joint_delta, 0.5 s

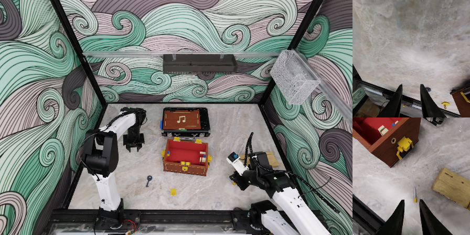R joints 13 40 28 -49 -13 -21, 171 -226 94, 42 32 -85, 60 -80 -1, 30. L joints -10 110 85 -76 -7 -25, 310 270 87, -16 16 -97, 23 -95 -20, 34. Camera -139 40 871, 65 1 -76, 0 -100 0

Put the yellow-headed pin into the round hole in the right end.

R413403414492480460501 L500500500500500500501
